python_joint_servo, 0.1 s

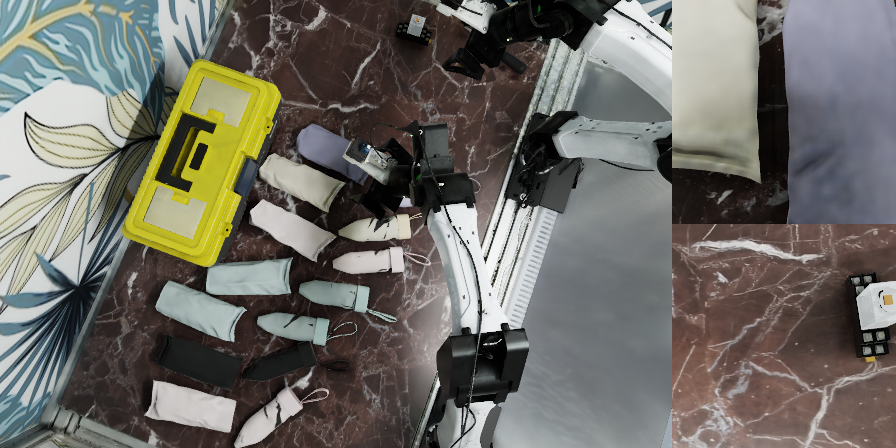R joints -30 61 51 -51 -15 -23, 249 -401 161, 53 -3 -85, -6 -100 -1, 93. L joints -63 132 111 -47 -35 -49, 325 -121 84, 64 -1 -77, -10 -99 -7, 93. Camera 312 72 909, 4 -11 -99, -94 -35 0
right.servo_j([-0.529, 1.059, 0.895, -0.882, -0.257, -0.403])
right.gripper.move(0.093)
left.servo_j([-1.105, 2.302, 1.939, -0.820, -0.618, -0.855])
left.gripper.move(0.093)

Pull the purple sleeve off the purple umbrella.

right.servo_j([-0.529, 1.059, 0.895, -0.882, -0.257, -0.402])
right.gripper.move(0.094)
left.servo_j([-1.055, 2.142, 1.779, -0.759, -0.575, -0.826])
left.gripper.move(0.094)
